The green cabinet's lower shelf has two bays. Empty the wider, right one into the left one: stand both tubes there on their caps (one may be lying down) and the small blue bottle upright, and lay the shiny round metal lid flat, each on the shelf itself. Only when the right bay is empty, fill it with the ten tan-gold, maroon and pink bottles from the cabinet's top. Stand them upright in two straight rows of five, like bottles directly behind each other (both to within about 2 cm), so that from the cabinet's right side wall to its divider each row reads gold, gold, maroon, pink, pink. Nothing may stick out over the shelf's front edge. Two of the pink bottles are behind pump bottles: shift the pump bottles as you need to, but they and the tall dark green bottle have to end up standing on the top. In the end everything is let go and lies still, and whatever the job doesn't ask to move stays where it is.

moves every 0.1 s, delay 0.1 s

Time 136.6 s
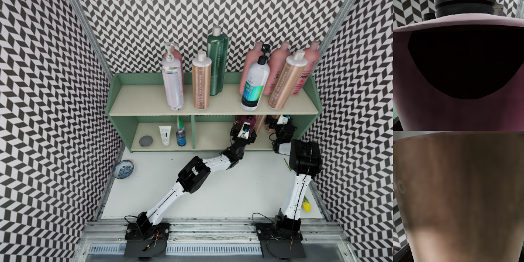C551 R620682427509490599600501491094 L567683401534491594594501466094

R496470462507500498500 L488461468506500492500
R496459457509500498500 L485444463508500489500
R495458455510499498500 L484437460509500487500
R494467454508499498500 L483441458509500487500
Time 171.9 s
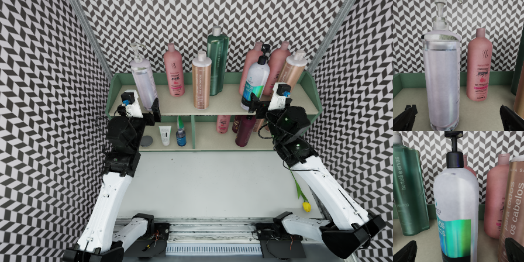C551 R563602375493488599600501507094 L449602368507486599600498492094

R499496502 L502509504
R499498502 L501505503
L501503502
L501502502
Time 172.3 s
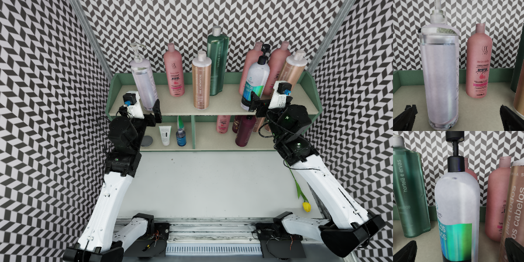C551 R563601376492488599600500508094 L449604368508487599600498492094

L500502502
L500502502
hold
hold
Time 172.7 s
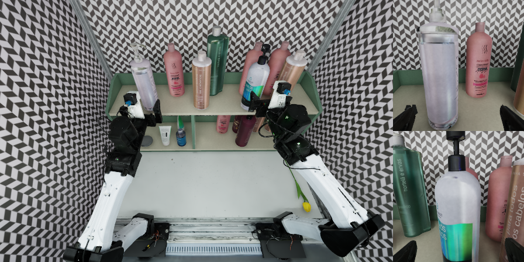C551 R563601376492488599600500509094 L449604368508488599600499492094

hold
hold
R498499514
R496499529
R494500540
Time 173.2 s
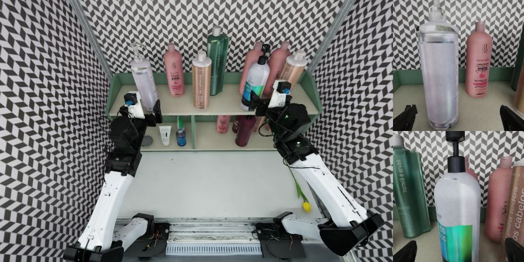C551 R563600379492488599600500508094 L449604368508488599600499492094

R493502539
R494498527
R496492519503499501500
R497488514504499501500
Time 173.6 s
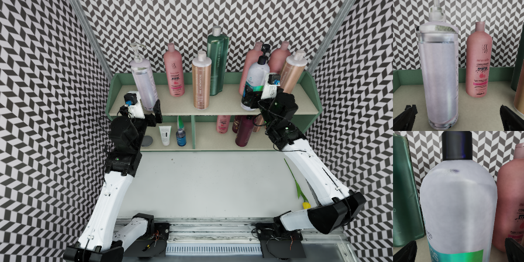C551 R561604391493492599600499507094 L449604368508488599600499492094

R498489514504499501500
R497494513503499501500
R497497512
R497497510
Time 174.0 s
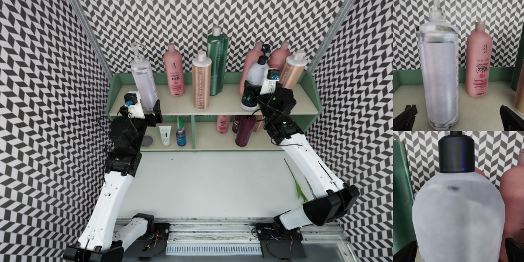C551 R561602396492491599600500508094 L449604368508488599600499492094

R498495507
R499494507
R499495508
R498496508
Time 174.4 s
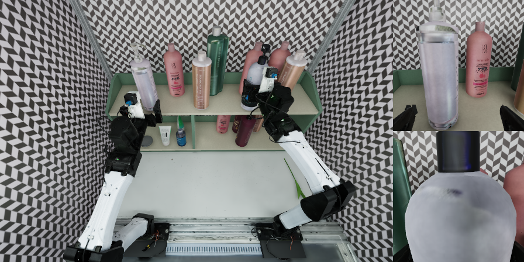C551 R560601398492490599600500508094 L449604368508488599600499492094

R498497506
R498497503
R499496501
R499496500
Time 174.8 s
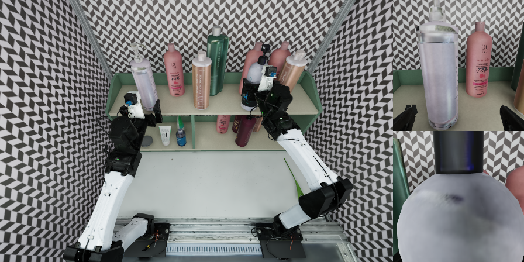C551 R560602400492490599600500508094 L449604368508488599600499492094

R499496500
R499496500
R499496500
R499498501
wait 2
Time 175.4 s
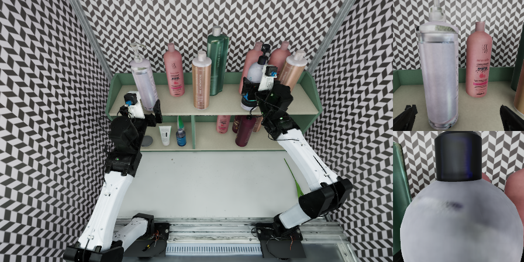C551 R560601400492488599600500508094 L449604368508488599600499492094

hold
hold
hold
R500500500500500500460
R500500500500500500460
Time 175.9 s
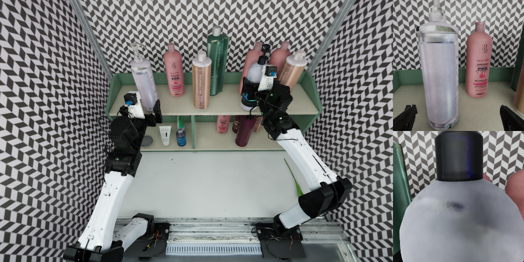C551 R560601400492488599600500508081 L449604368508488599600499492094

R499501499499499500460
R498501499500499499460
R499500499500500499460
R498487499
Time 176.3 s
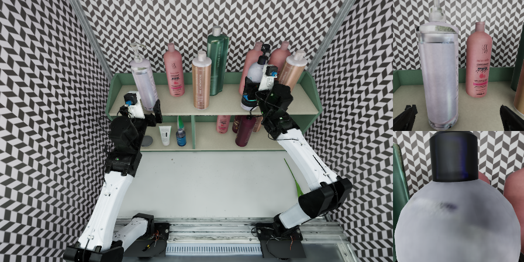C551 R560601400492488599600501508080 L449604368508488599600499492094

R499473499
R501473498
R502475494503500501490
R504475490506500502490
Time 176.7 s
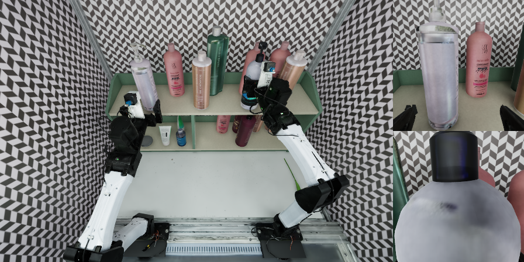C551 R559600403492495600600499508080 L449604368508488599600499492094

R504475489507500502490
R504474489507500502490
R503475489507500502490
R503475490507500502490
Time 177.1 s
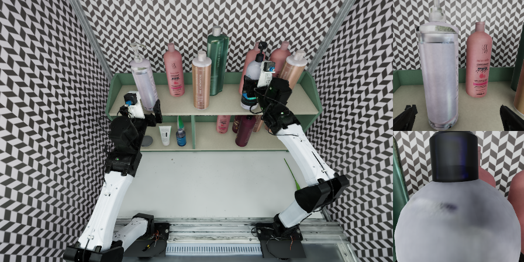C551 R559600402492495600600499508080 L449604368508488599600499492094

R504475490507500502490
R504476491507500502490
R503476491507500503490
R503476491508500503490
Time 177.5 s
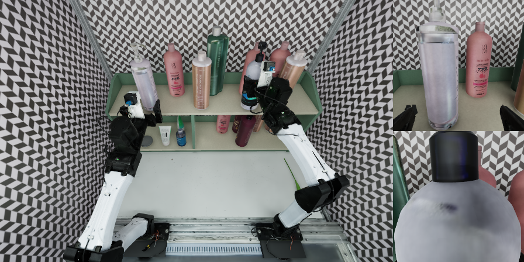C551 R559600402492496600600499508080 L449604368508488599600499492094

R503477491508500503490
R503477492508500502490
R503477492507500502490
R503477492507500503490
R503479492507500503490
R502482493506500502490
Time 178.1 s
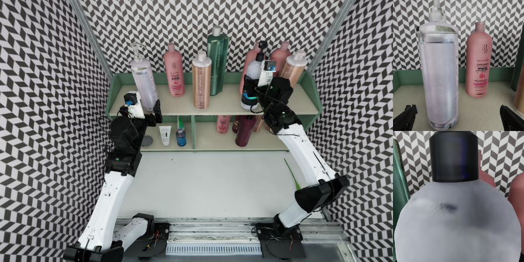C551 R559598402491494599600499509080 L449604368508488599600499492094

R502487494505500502490
R501490496504500501490
R501492498503500501490
R500495500
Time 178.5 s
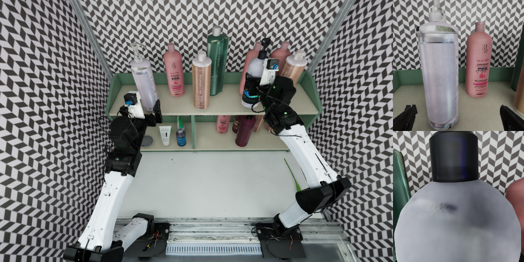C551 R560596400492491599600500509080 L449604368508488599600499492094

R500497501
R500497501
R500497501
R499497501
R499497501
R500497501
R500497501
R500497501
R500497501
R500497501
R487503504500500500490
R474508507499499500490
R463510509498499499490
R453516512496498498490
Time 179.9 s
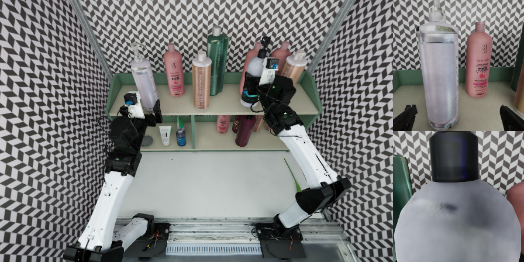C551 R555593399490489599600501510080 L449604368508488599600499492094

R452519514495498498490
R455520514495499497490
R460518513495500497490
R466516511496501497490
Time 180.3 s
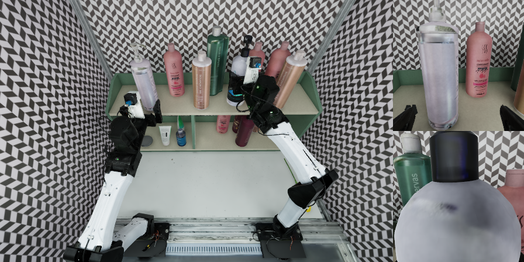C551 R539593400483489598599501517080 L449604368508488599600499492094

R472514509496501497490
R478519507496501497490
R483524506497502497490
R488526507497502497490
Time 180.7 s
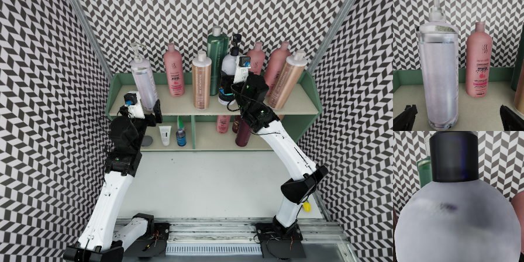C551 R532592399481488598598502519080 L449604368508488599600499492094

R492530510497502497490
R496531510496502497490
R498528508497502497490
R500523506498502498490
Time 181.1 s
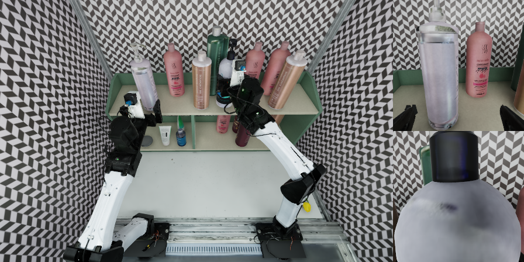C551 R530597400481490598598501519080 L449604368508488599600499492094

R502518504
R503513502
R503512500
R503512499
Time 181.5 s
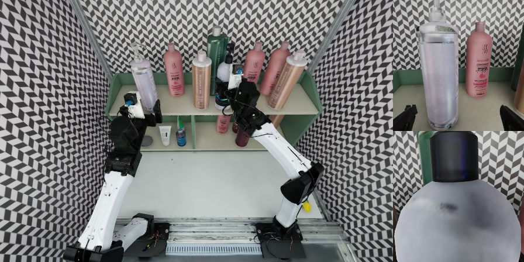C551 R529601402481489598598501519080 L449604368508488599600499492094

R503511499498502498490
R503511499498502497490
R503511499497502497490
R504511500497502497490
